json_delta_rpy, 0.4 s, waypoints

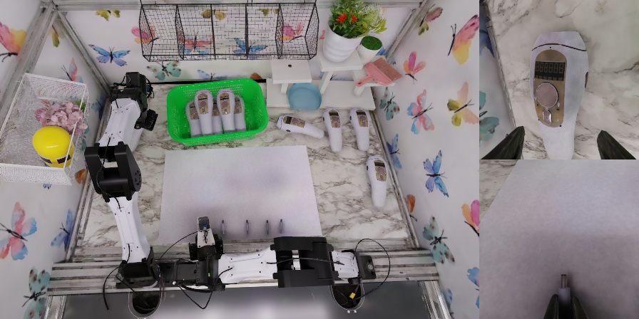R 126 142 21, 79 22 -58, 17 -98 -14, 9. L 525 386 89, 30 33 -90, -18 -90 -39, 69. Camera -39 40 894, 44 -3 -90, -3 -100 2

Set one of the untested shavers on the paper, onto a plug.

{"right": {"position": {"x": 0.0, "y": 0.2, "z": -0.1}, "grip": 0.00}, "left": {"position": {"x": -4.5, "y": 28.0, "z": -44.2}, "rotation": {"roll": 0.6, "pitch": -0.3, "yaw": 0.4}, "grip": 0.74}}
